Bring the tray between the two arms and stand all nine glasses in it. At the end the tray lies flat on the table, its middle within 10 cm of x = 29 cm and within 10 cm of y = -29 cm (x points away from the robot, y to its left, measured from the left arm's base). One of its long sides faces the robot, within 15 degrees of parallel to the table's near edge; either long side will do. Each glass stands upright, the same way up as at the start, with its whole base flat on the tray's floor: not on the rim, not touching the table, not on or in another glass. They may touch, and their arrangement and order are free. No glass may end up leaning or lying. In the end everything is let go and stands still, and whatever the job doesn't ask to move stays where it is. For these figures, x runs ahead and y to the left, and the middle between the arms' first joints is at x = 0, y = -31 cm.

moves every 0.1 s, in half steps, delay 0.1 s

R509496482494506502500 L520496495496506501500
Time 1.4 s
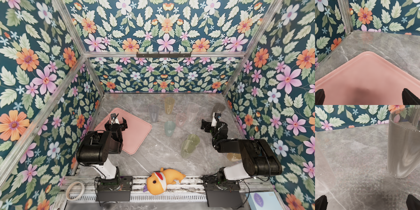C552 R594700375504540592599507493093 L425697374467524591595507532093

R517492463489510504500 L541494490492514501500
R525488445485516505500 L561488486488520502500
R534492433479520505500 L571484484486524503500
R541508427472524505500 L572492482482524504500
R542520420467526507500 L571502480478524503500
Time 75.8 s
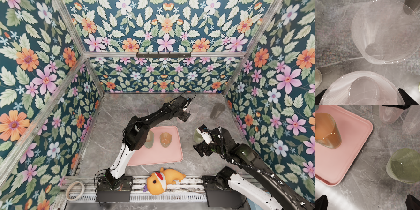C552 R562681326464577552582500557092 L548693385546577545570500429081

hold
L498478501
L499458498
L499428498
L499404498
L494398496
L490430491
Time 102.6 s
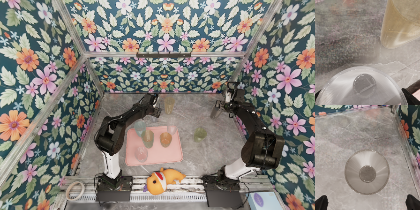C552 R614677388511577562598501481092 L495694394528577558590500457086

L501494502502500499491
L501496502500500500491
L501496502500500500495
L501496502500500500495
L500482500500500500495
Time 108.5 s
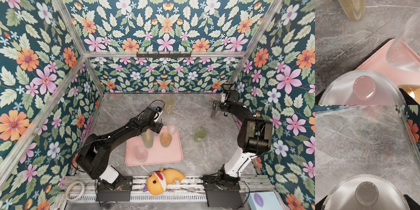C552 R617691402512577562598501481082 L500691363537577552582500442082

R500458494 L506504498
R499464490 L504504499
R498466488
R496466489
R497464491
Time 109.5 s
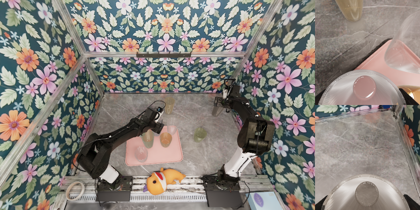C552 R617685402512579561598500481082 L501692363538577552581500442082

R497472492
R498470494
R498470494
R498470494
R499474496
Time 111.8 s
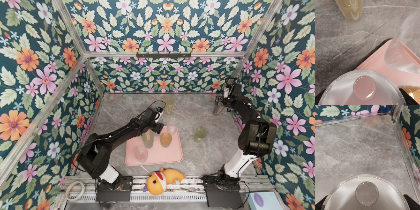C552 R617680401512577562598500481082 L501692363538577552581500442082

R497464497 L498500501500500500512
R489442493500496500500 L500500500500500500508
R481430488500494500500
R466436474500490500500 L494482494
R454438463497484499500 L490462489
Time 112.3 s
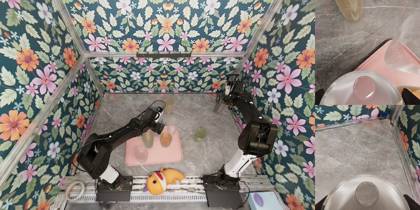C552 R616673401512578562598500481082 L501692363538577552581500442093

R441444452500480500500 L486442484
R436444450502478499500 L485420480
R434452449504476501500 L483408482
R430470444502474499500 L481410481
R429490442498474501500 L466428488500494500500
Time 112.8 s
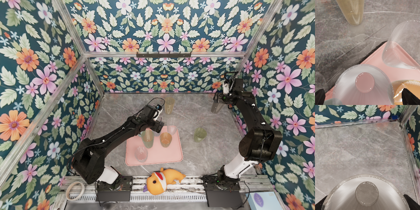C552 R605664394505577564600500493082 L499680361538575553581500442093

R429498442496474501500 L454442495500490500500
R427496441498472501500 L434460512504482499500
R424492437500470500500 L423470528509478495500
R419488435500468500500 L420474538513474494500
R436490448500476500500 L440482529511482496500
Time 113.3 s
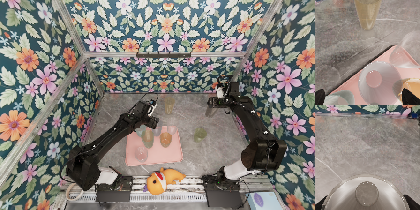C552 R591664384494578563600500509082 L488674364533573560587500452093

R438492447500476500500 L443484532511482496500
R436498444498476501500 L440480540514480493500
R425498435498472501500 L427480546516476492500
R439496445498476501500 L443478537514480493500
R446494449500478500500 L455476530515484495500
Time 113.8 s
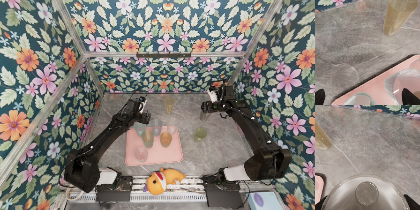C552 R578662376485577561597500525082 L475674372525569568594500465093

R449498450498480501500 L463474527515486495500
R438500441498476501500 L469480521513490495500
R427498436498472501500 L479482513509494497500
R426496432498472501500 L491482505508498497500
R446498447498478501500 L496484501506498498500
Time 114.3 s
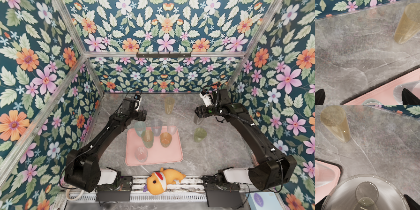C552 R565660367475577559592500539082 L471673375523566572595500470093

R448500446498480501500 L496484499
R445502443497478499500 L496486499
R433502434497474499500 L496486499
R450502447497482499500 L496492501
R457502449498484501500 L496498501
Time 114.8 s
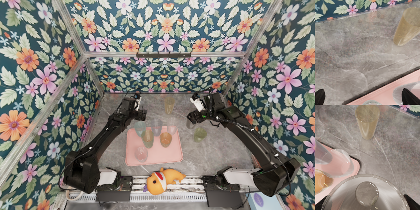C552 R551659358465577553583500555082 L471671375523564573595500470093

R453502449497484499500
R439500439497478499500
R453498450498484501500
R457494454498486501500
R452490453500484500500
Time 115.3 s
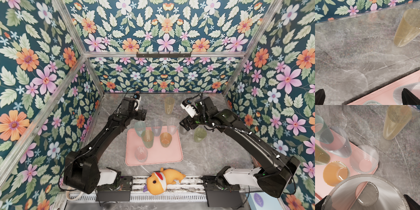C552 R540660349458578546575501566082 L471670375523564573596500471093

R439488445500480500500
R452486457501484502500
R452486464501486502500
R447488463501484502500
R436488454503480501500
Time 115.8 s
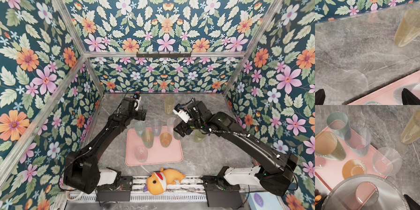C552 R528659340453578540565501576082 L470670375523564573596500471093

R447488461501484502500
R447488463501486502500
R443486463501484502500
R433488453503480501500
R449490462501484502500
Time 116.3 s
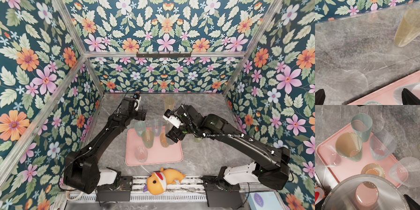C552 R515658330446578531552502585082 L470670375523564573596500471093

R456498471501488502500
R455502473503488503500
R447514469503486503500
R442522467504484505500
R452538476502488506500
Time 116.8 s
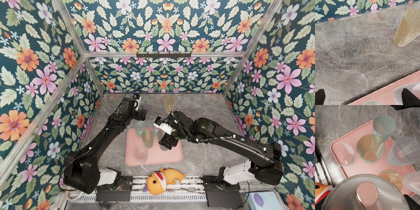C552 R506660323444579525542502591082 L470670375523564573596500471093

R462554481501490504500
R473570488501494502500
R478572491501494504500
R482576496504496505500
R485574499504498505500
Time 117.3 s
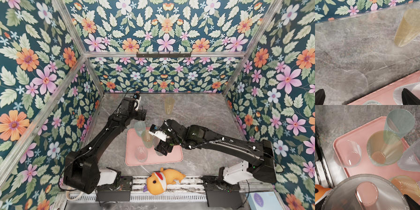C552 R502674320444580522538502592082 L470670375523564573596500471093

R484568501504498507500
R484556501504498507500
R485536501505498509500
R487528500503498508500
R489524499503498508500
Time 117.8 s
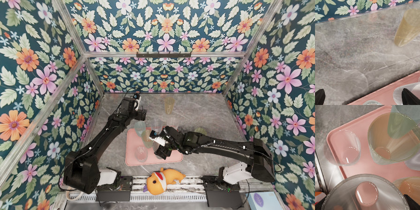C552 R501685320443579522538502592082 L470670375523564573596500471093

R491528499
R496528499
R496524499
R497522499
R497524499
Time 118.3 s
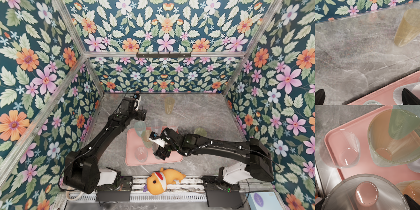C552 R500689320442578522538502592082 L470670375523564573596500471093

R499526498
R499524498
R499518498
R501512497
R501510497
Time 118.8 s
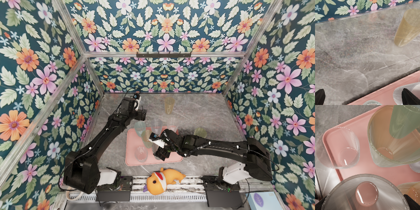C552 R500691320441578523538502592082 L470670375523564573596500471093

R503510497
R503510497
R503512497
R503508497
hold
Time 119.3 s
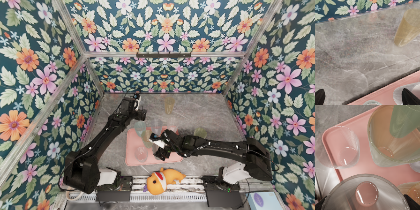C552 R500693320442578522538502592082 L470670375523564573596500471093

hold
hold
hold
hold
hold
R500500500502500499514 L516502509500504500500
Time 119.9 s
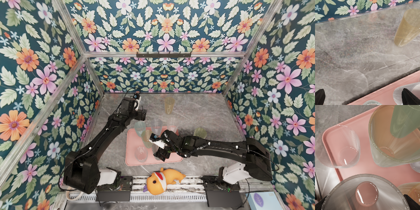C552 R500693320441578522538502593082 L470670375523564573596500471093

R500500500500500500511 L534506518500506500500
R500500500500500500508 L552506529502510499500
L564492537506510498500
R516486497 L572476543509512497500
R525468493 L571468547511510494500
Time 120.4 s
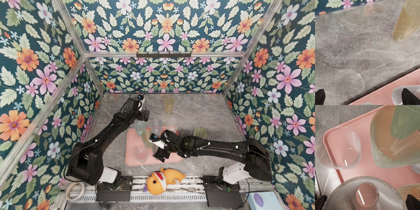C552 R500692320441577522537502593092 L477677379525568569594500466093

R540446486 L576472548511510494500
R551426483 L581478551511512494500
R556418483 L587484551509514497500
R540438488 L566480539509510497500
R544450493498504494500 L560478534509508497500
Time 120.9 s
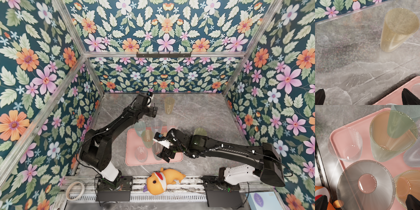C552 R507680317439576524537501593092 L491678387530567567591499459093

R553464495497508492500 L558476533509508497500
R567474505498516494500 L567478541509510495500
R573476515499522498500 L573482541507512496500
R576494525497530499500 L574486538507512496500
R581518527496532493500 L576484537507512496500
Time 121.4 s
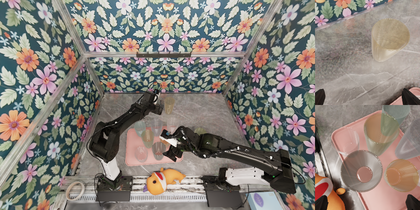C552 R516674318440575528543501590092 L501679394534566567589500455093

R581530527495534491500 L576486535505514496500
R580528530496536493500 L576486535505514496500
R579522528497536497500 L569490529504514499500
R578520530497536497500 L567494522502514499500
R577520528497534497500 L549496508500512500500
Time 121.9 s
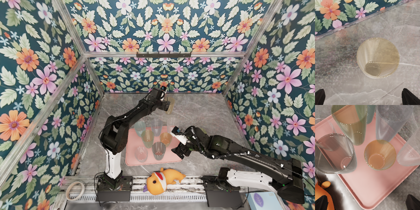C552 R530678323448576538559501581092 L512679402538564567587500451093

R577522528497534497500 L534494499500510500500
R577524527497534497500 L521494493500508500500
R576522525497534497500 L517490494500508500500
R576520525497534497500 L517490494502508499500
R576522525497534497500 L517490494502508499500
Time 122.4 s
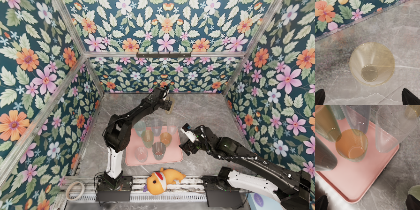C552 R543681328456576548574501567092 L514680402538565566586500450093

R576522525497534497500 L516490497502506499500
R575524523497532497500 L514492497
R575522523497532497500 L508494499
R575522521495532498500
R572522520495530498500 L498506501
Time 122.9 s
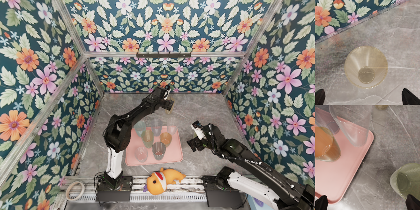C552 R558684334467576557587500550092 L517678402541564566585500447093

R567522517495526498500 L498506501
R547518507496516499500 L498504501
R538514506497514499500
R532512506498512501500
R535512509498514501500
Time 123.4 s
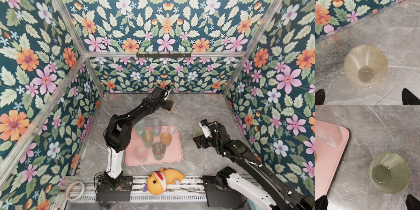C552 R568687338478577560593499536092 L517679402541564565585500447093

R529510509498510501500
R522506507499508503500
R517504507501506502500
R516504505501506502500
R516506505501506502500
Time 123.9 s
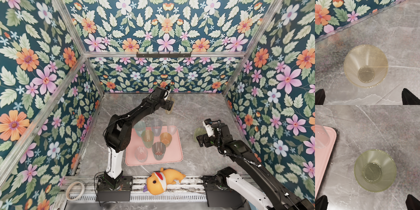C552 R574688339482577561596499529092 L517679402541564565585500447093

R516504505499506503500
R515504506499506503500
R508502504
hold
hold
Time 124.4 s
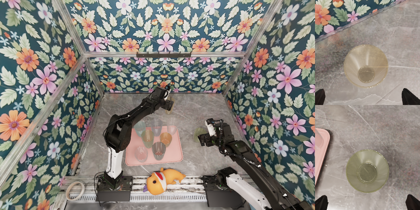C552 R576689340484576562597499525092 L517679402541564565585500447093

hold
L505516509
L512530517
L520542527
L522544535
L526530540
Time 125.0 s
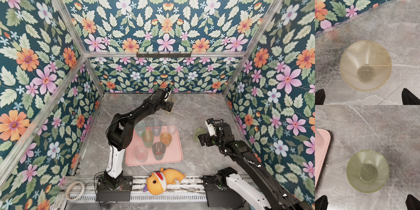C552 R576689340483576562597500525092 L518687404539567563585500447093

L529516543507500496500
L531506547509500495500
L533502548509500495500
L531504547507500496500
L529504543505500496500
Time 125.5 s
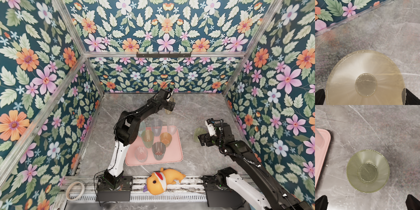C552 R576689340483577562597500525092 L523692412540566564585500447093

L520500529
L511500513
hold
hold
L502498499500500500495
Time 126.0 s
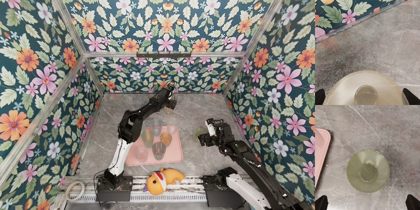C552 R576689340483577562597500525092 L525693415541564565585500447093

L502498499500500500495
L502498499500500500491
L502498499500500500491
L503498501500500500491
L502500499500500500491
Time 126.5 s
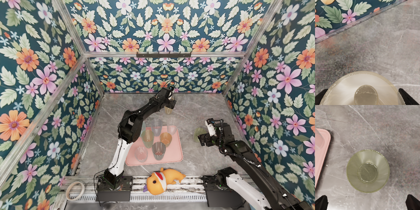C552 R576689340483577562597500525092 L525693415541564565585500447082

L502500499500500500495
L502500499500500500495
L502484499500500500495
L502468499500500500506
L502448499
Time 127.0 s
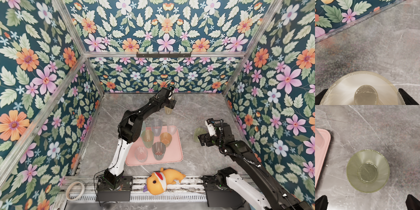C552 R576689340483577562597500525092 L525692415540565564585500447082

L501434502
L500434500
L499440498
L497462497
L496478495
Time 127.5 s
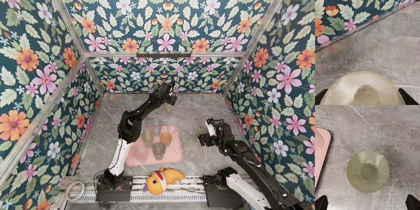C552 R576689340483577562597500525092 L526682416541564565585500447082

L496490495
L499490496
L500488500
L500486500
L500486500
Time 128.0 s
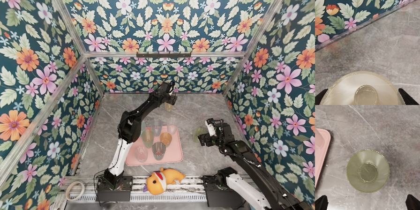C552 R576689340483577562597500525092 L525682415540566564585500447082

L500486500
L500486500
L500486500
L500486500
L500488500
L500488500
L500488500
L500488500
L500488500
L500490500
L500492500
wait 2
L500506500
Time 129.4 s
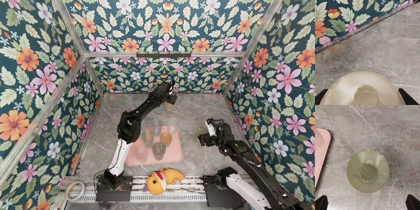C552 R576689340483577562597500525092 L525680415541564565585500447082

L500504500
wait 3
R500516506 L497484497
R499534515 L492462496
R495546523 L478448486
R491548529 L465434478502504499500
R488540538507498502500 L447440469
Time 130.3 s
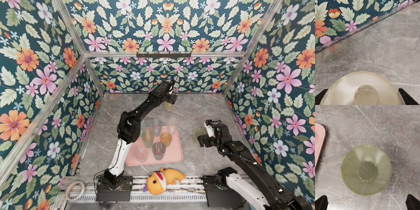C552 R576697341485579559597500525092 L524676414541564565585500447082

R486534545510498503500 L438458462500506500500
R484524552511498502500 L431478465499508503500
R482516559511498502500 L431490471499508503500
R482508559511498502500 L437492471499510503500
R483500561512500504500 L443486469501510502500
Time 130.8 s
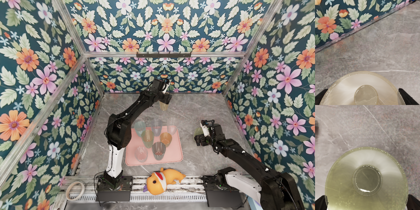C552 R575706348485580558597500525092 L512669405542565563584500445082

R486492547512500504500 L442478461503512501500
R489482536512500504500 L436474454504512501500
R491474529512498504500 L433474451504514501500
R493476522510500503500 L451480468504512499500
R494480519507498502495 L460484469502512499500
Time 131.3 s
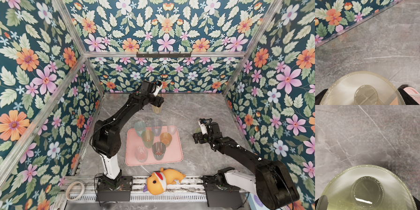C552 R574708351484579559597500525092 L499664396544564562581500442082

R491480518507498502495 L463492466500512500500
R493482515507498502491 L453496450499512503500
R493486511504498501491 L442490442499512503500
R495496504502500499491 L438484437499512503500
R498498501500500500491 L456492452496512501500
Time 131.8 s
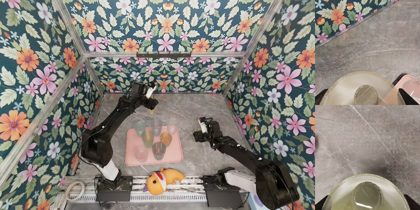C552 R573706353484577562597500525083 L489659387547562563579502439082

R501482502500500500495 L462502452494512502500
R501464502500500500495 L466510450491514503500
R500448500500500500495 L460516440489512504500
R500442494500500500506 L457506436491512503500
R502450489 L460502433492512503500
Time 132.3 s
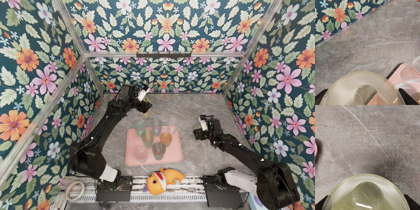C552 R573698356483575564597500525082 L481655378549562562577503436082

R503460484 L462502433492514503500
R505480484493500498500 L464504426491514503500
R505494484493500498500 L462506420489514504500
R503504484 L462506414488516502500
R502504487 L475512433488514502500
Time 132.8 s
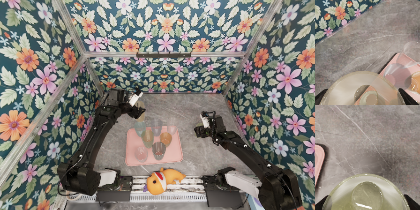C552 R573693355484576562597500525082 L472649365550561561574506433082

R501500491 L478514429487514500500
R502498493 L480516424485516501500
R500498494 L474514412485514501500
R501498496 L482510428487514500500
L487522431487514498500
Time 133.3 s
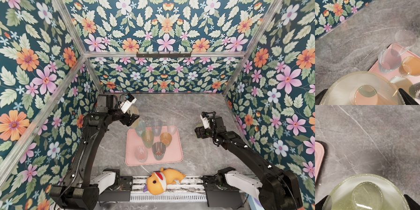C552 R573693354484577562597500525082 L466646352552561560572508431082

L488534434485514499500
L487556437483512500500
L492564439485514499500
L496574453486514496500
L498580465488512496500
